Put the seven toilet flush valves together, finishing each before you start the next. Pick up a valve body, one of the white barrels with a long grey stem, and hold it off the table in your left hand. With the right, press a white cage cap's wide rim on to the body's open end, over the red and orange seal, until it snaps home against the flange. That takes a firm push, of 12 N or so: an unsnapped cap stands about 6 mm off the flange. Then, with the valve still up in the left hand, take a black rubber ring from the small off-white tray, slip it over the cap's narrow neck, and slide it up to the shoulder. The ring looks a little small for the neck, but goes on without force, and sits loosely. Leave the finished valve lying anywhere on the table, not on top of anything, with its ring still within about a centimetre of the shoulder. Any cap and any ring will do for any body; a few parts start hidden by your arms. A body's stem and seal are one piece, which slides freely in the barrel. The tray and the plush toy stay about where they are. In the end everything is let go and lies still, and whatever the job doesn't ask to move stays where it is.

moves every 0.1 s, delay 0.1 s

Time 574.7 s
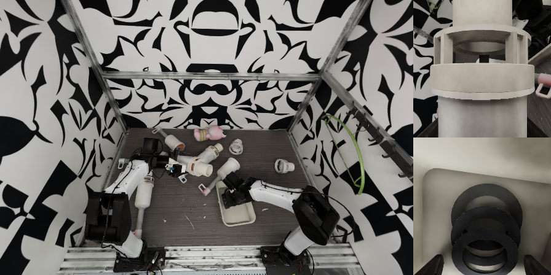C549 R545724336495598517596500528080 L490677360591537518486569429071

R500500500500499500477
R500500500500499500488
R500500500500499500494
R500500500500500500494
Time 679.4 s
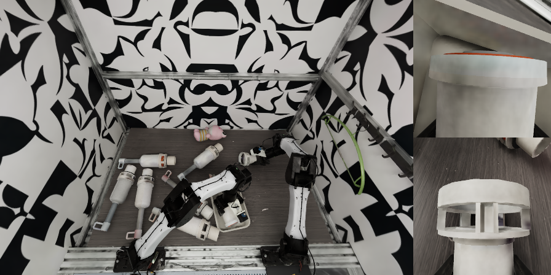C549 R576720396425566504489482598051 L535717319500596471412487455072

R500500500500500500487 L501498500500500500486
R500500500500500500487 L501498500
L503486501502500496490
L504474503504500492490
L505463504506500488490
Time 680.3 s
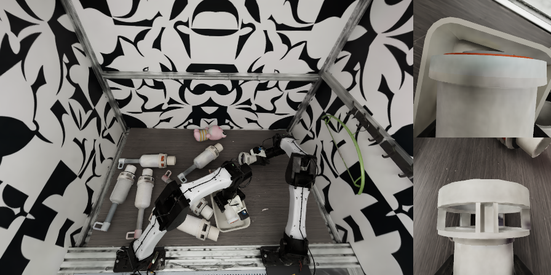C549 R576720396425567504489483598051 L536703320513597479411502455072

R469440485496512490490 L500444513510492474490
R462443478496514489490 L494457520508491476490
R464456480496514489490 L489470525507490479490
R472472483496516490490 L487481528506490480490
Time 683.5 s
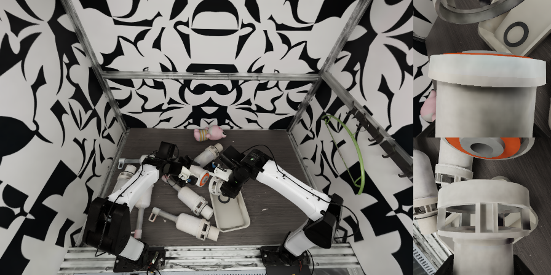C549 R531678330481598506550504587051 L497687354573565520461565435072

R485498513504506499490
R485501513503505499490
R485500512503504499490
R484498513504504499490
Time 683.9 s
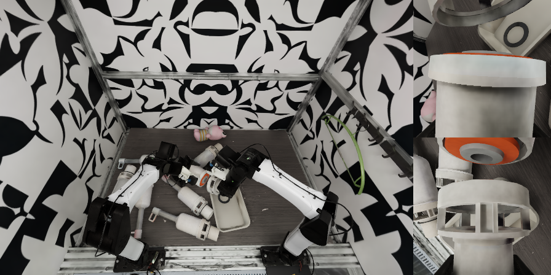C549 R528678330484598506554504584051 L498687354574565520461565435072

R484498512504503500490
R487499511504503500490
R491499511504502500490
R492499510505502500490
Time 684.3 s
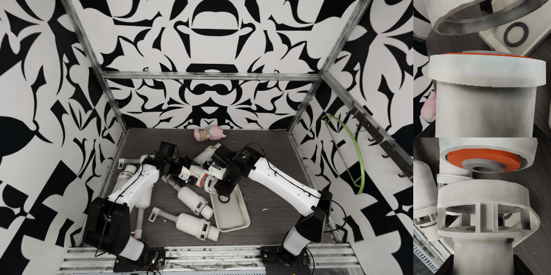C549 R526678331485599506555504583051 L497687354574565520461565435072

R492498510505501501490
R492499510505501501490
R492499511504501501490
R492499510504501501490
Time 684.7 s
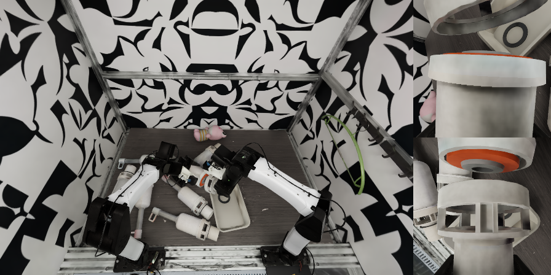C549 R526677331485599506555503583051 L497687354573565520461565434072

R492499508504501501490
R495499505503501501490
R497498503
R499499502
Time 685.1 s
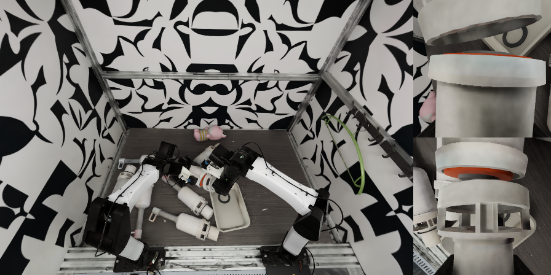C549 R524677333485598509556500583051 L497688354573565520461564434072

hold
hold
hold
hold
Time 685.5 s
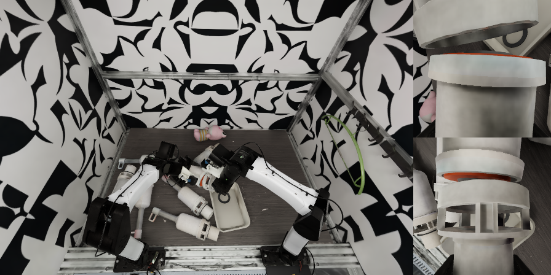C549 R524677333485598510556500583051 L497688354573565520461564434072

L504500500
L507499500
L509499499
L509499500
L507499501
L505499501501497500490
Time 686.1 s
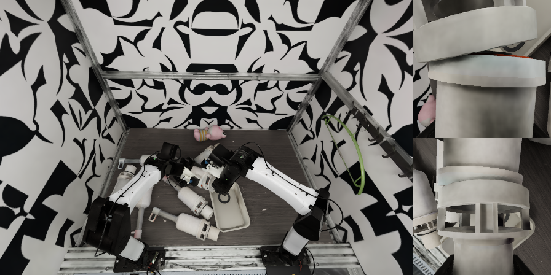C549 R524677333485598510556500583051 L500688353574565518460564434072

R500504500501500502490 L502499502502497500490
R500507500502500504490 L501499502
R500511500502500504490
R501508499502500503490
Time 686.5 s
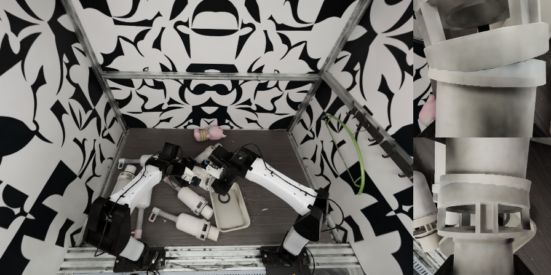C549 R523679334484598511556500583052 L500688353573566520460564434072

R501506498501500503490 L501497500
R501507498501500502490 L502496499
R500507498503500504490 L502495499
R500506498504501506490 L503493500
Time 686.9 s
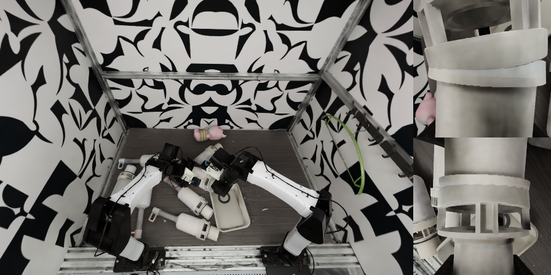C549 R523682334481597514556500583052 L500689353571567520460563433072

R500506498506502508490 L503492500
R499506499507502509490 L502491500
R498506500507502511490 L501492500
R497507500508502511490 L501494500
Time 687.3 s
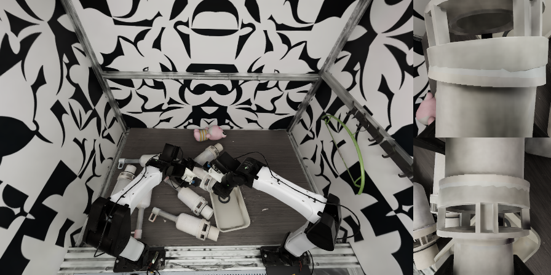C549 R523683334473594520558499582052 L500689353572566521461564434072

R495504501505503513490 L503496498500502498490
R493500503502503516490 L504497496499502498490
R491495504496502517490 L507497493498504498490
R488490505492501519490 L509497490497505497490
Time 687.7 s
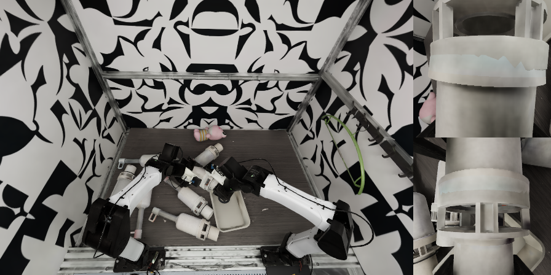C549 R522684334463589526560502580052 L500688353572566522461564434072

R488490505494500516490 L508497490497504497490
R488491504497500512490 L508498490497504497490
R489492504501499509490 L507499489496504498490
R489492505502499508490 L507500489496504498490
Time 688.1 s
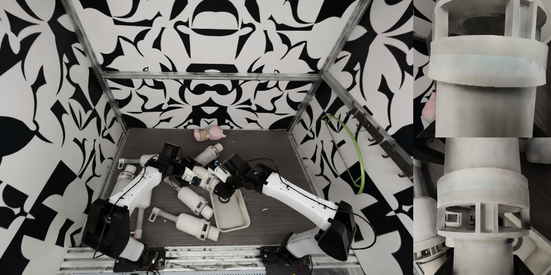C549 R522684335456588519561513578051 L501687354573565522462565435072

R489492505502499508490 L507500489496504498490
R489492505503499508490 L507500489496504498490
R489492505503499507490 L507500489496504498490
R490492505504499506490 L507499490497504498490
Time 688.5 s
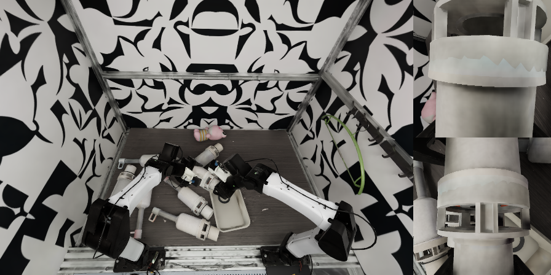C549 R522684334454587519561515578051 L501687353573565522461565435072

R488489509503499508490 L509498488496505497490
R485485513504499511490 L512497484496507496490
R482481517506500512490 L515496481495508495490
R478477520509500513490 L518495477494510494490
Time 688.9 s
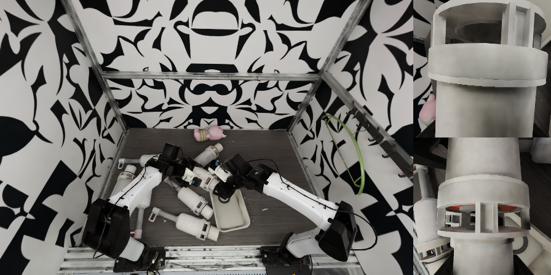C549 R521684334452586516560519578051 L501688352573565521461564434072

R475473524513500514490 L521494473493512493490
R471470527515500515490 L524493469492513491490
R468465531517500517490 L527491465491515490490
R465461535519500519490 L530490461491517489490
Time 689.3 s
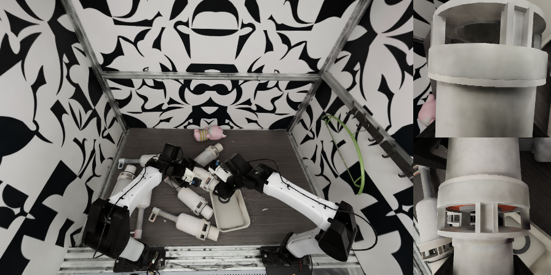C549 R521684334451586515560520577051 L501688352573566520461564434072

R465461535519500518490 L530490461491517489490
R465461534518500518490 L529490461491516489490
R465461534518500518490 L529490462491516489490
R465461534519500518490 L529490462491516489490
R472469528515500515490 L523492470493513491490
R477475523512500512490 L518494477494510493490
R481480519510500510490 L515495483496508494490
R482481517509500509490 L514495484496508495490
R485485514508500507490 L511496488497506496490
R488487512507500506490 L508497491498505497490
R490489510506500505490 L507497493498504497490
R492491509505500504490 L505497495499503498490
R494493507504500503490 L504498497499502498490
R495494505503500502490 L502498499500502499490
R497496503502500502490 L500499501500501499490
R498497502502500501490 L499499503501500500490
R498497502 L499499502
R498497502 L499499502
R498497502 L500499502
R498497502 L500499502
R499497503 L499499502
R499497503 L499499502
R499497503 L500499502
R498497502 L500499502
R499497502 L500499502
R499497503 L500499502
R499497503
R499498502
R499498501
hold
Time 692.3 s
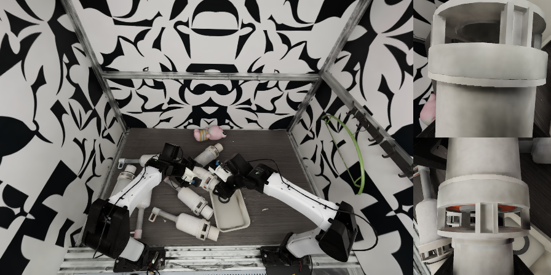C549 R521684334451586516560520577051 L501687353573565521461565434072

hold
R499499501500499500529
R499499501500500500529
R501501498499500499521 L498502501
R509508490495500495500 L491505507500496503490
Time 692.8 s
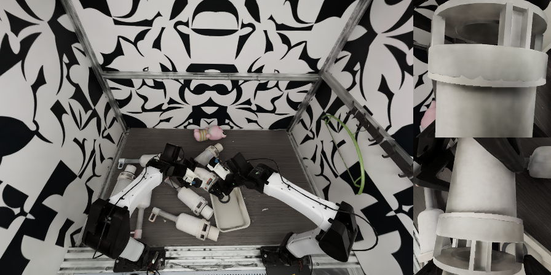C549 R519681337447582520559519578079 L503686351576563517460565435072

R510508491495500495500 L492505507500496503490
R510508491495500495500 L493505506500497503490
R520500484495500495500 L482503513499495502490
R531493477495500495500 L471501520498493500490
R534488476495500496500 L468500522498493499490
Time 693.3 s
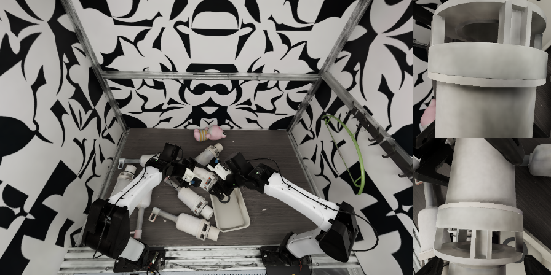C549 R520681335447583520559519578080 L501686352575563519462565434072

R534495479494503493500 L469494513497493496490
R532509481491506489500 L470487502495493493490
R530517483489509486500 L468480496493492490490
R526516488490509487500 L477480494495494492490
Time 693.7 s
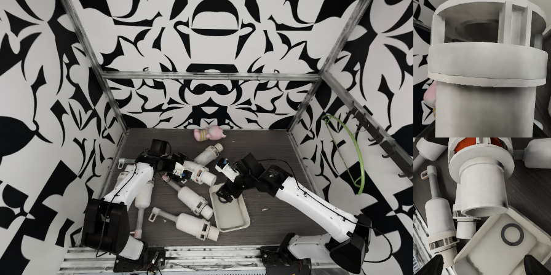C549 R527676331449584520561519577080 L489684358575561525472564429072

R523519492491511487500 L478475488496493491490
R519523496492512487500 L478473484495492490490
R518529498491514485500 L471471481494490488490
R516528498492512487500 L477480484494492491490
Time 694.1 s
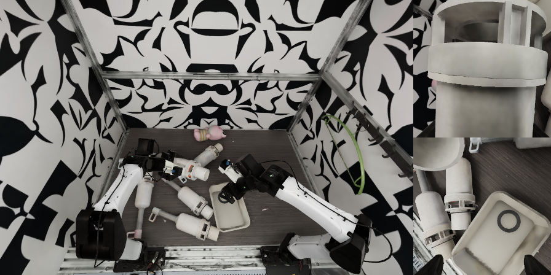C549 R531678330457588520570518569080 L480676357577556532484565426072

R514533498490512485500 L476492482492492490490
R514536498490514484500 L473501480490492489490
R514539497489514483500 L469503479490491489490
R514543499488516481500 L480503483492494492490
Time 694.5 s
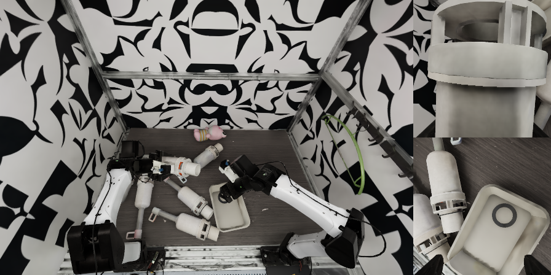C549 R532684332466592519578517560080 L470671354577550539498563422072

R515545500488519480500 L496503486495499494490
R514547501487521478500 L505504489496502496490
R514547501487522478500 L505506490497502497490
R514543500488521478500 L505505492497502498490
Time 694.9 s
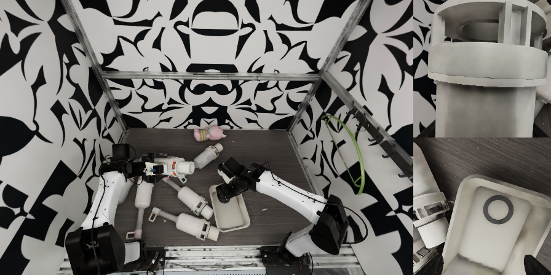C549 R533696334482597513589510545080 L466670352578548541505560420072

R515538497490519480500 L504505492498501498490
R516532495491517481500 L504504494
R516521493493512485500 L502502496
R516519493494509486500
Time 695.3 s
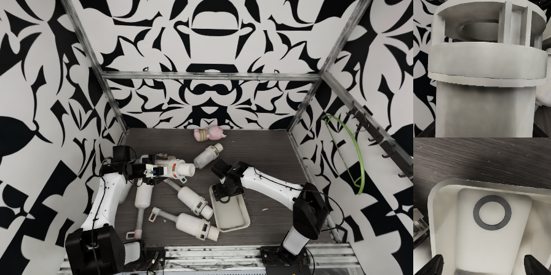C549 R533706336496600507596502529080 L467672350578548540505559419072

R516518491495506487500
R516520491494505487500
R516520490494504488500
R516519491494504488500
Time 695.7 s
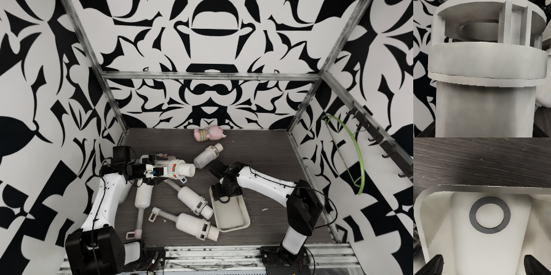C549 R533709336500600505597499522080 L467672350579547539505559419072

R516518491495504488500
R515519492495504488500
R515517492495503489500
R514514492496502490500
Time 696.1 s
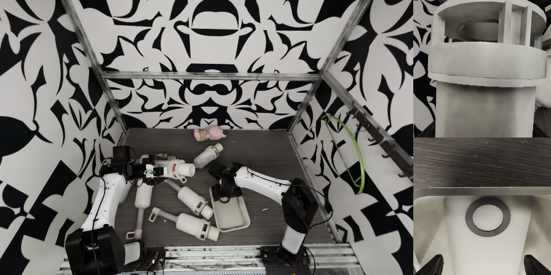C549 R533712336503600503598497519080 L467672350579547539505558419072

R514510492496501491500
R514509492496501491500
R514509492496500491500
R514509492496500491500
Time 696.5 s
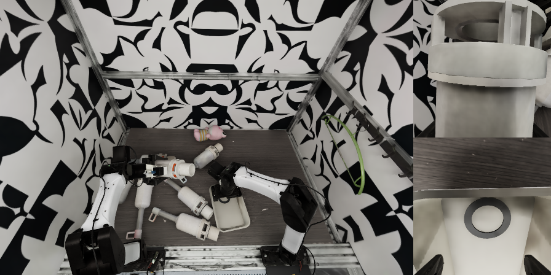C549 R534713336504600503598496518080 L467671350579547540506559419072

R512508493497500492500
R510505493497500493500
R507502495498500496500
R505501497
